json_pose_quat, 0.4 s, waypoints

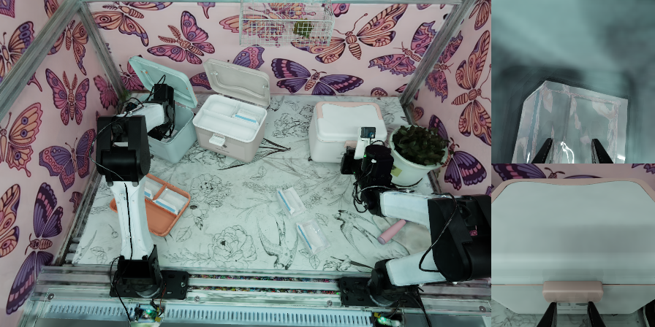R 388 -269 122, 92 -1 -38, -1 -100 0, 26. L 511 393 42, 38 45 -81, 89 -42 18, 29. Camera -161 37 842, 56 3 -83, 4 -100 -1
{"right": {"position": [0.388, -0.269, 0.122], "rotation": [0.001, 0.832, -0.004, 0.555], "gripper": 0.026}, "left": {"position": [0.511, 0.393, 0.042], "rotation": [0.084, -0.789, -0.531, -0.296], "gripper": 0.029}}

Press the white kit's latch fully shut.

{"right": {"position": [0.350, -0.271, 0.133], "rotation": [0.003, 0.866, 0.003, 0.499], "gripper": 0.027}, "left": {"position": [0.507, 0.409, 0.050], "rotation": [0.178, -0.795, -0.502, -0.291], "gripper": 0.047}}
